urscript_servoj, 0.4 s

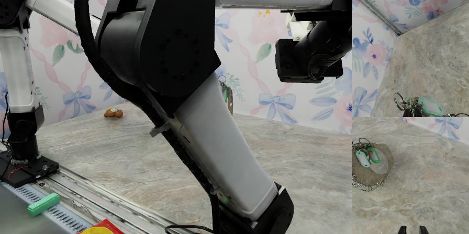R joints -19 54 56 -49 -47 -37, 266 -269 261, 67 53 -52, 61 -79 -2, 11. L joints -45 90 59 12 15 48, 320 -57 229, 47 -82 -33, -75 -18 -64, 2. Camera -304 -423 361, 76 57 -31, 60 -80 -1
servoj([-0.3319, 0.9487, 0.9705, -0.8548, -0.8186, -0.6501]) # right
rq_move(224) # right
servoj([-0.7813, 1.5679, 1.0222, 0.2064, 0.2669, 0.8418]) # left
rq_move(250) # left

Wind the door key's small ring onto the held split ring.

servoj([-0.3312, 0.9315, 0.9543, -0.8450, -0.8941, -0.6814]) # right
rq_move(225) # right
servoj([-0.7482, 1.6892, 1.1656, 0.1817, 0.1936, 0.5105]) # left
rq_move(255) # left
